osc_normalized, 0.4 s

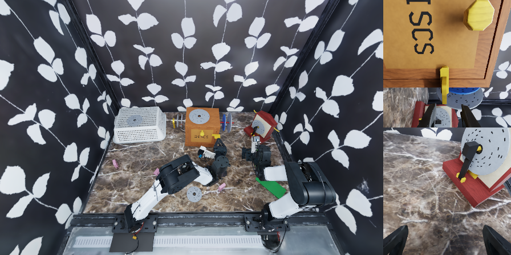R 373 -318 69, 87 -12 -48, -6 -99 14, 95. L 374 -107 136, 100 -5 2, -2 2 100, 30. Camera -122 56 856, 64 -1 -77, -1 -100 1

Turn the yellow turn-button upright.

[0.000, 0.000, 0.000, 0.000, 0.000, 0.000, -1.00, 0.103, 0.004, 0.008, -0.007, -0.013, 0.003, 0.37]
